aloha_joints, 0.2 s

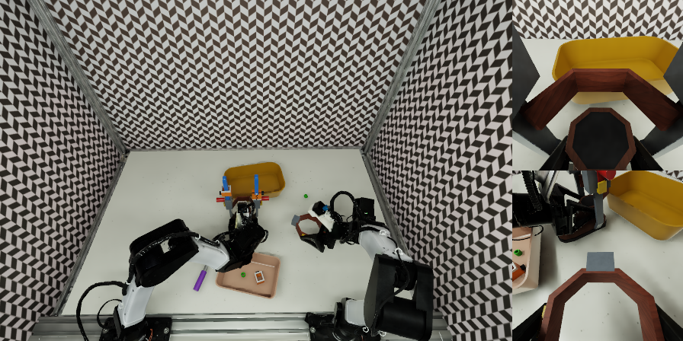R joints -15 78 37 -28 -57 -63, 277 -228 110, 38 76 -52, 88 -48 -5, 85. L joints -58 121 55 34 -55 -27, 357 -7 58, 95 2 -32, 2 -100 0, 52. Camera -114 -56 892, 63 0 -77, -1 -100 -1
[-1.006, 2.108, 0.953, 0.599, -0.961, -0.468, 0.56, -0.261, 1.367, 0.651, -0.483, -0.992, -1.097, 0.91]

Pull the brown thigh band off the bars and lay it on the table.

[-1.007, 2.112, 0.959, 0.592, -0.949, -0.469, 0.11, -0.332, 1.429, 0.568, -0.382, -1.018, -1.209, 0.46]
